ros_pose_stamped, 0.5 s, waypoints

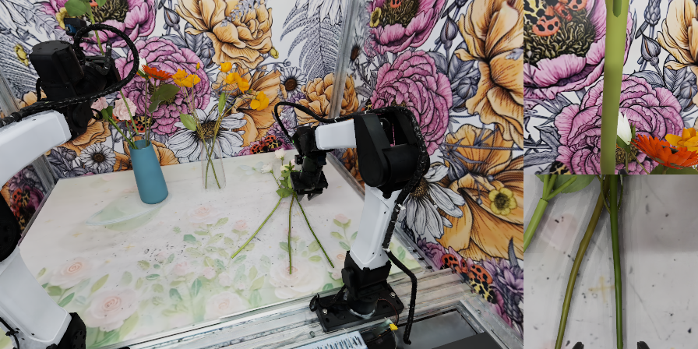R 331 -290 80, 22 -1 -97, -10 -99 -1, 31. L 493 200 482, 96 -20 19, -20 -98 -3, 5. Camera -284 7 633, 80 -20 -57, -25 -97 0
right_pose: {position: {x: 0.3315, y: -0.2900, z: 0.0804}, orientation: {x: 0.992, y: -0.051, z: 0.113, w: 0.001}}
right_gripper: {position: 0.0308}
left_pose: {position: {x: 0.4932, y: 0.2002, z: 0.4821}, orientation: {x: 0.630, y: -0.076, z: 0.770, w: 0.065}}
left_gripper: {position: 0.0048}

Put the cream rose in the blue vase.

right_pose: {position: {x: 0.3401, y: -0.2944, z: 0.0579}, orientation: {x: 0.992, y: -0.049, z: 0.114, w: 0.004}}
right_gripper: {position: 0.0320}
left_pose: {position: {x: 0.5019, y: 0.2056, z: 0.4752}, orientation: {x: 0.622, y: -0.073, z: 0.777, w: 0.067}}
left_gripper: {position: 0.0000}
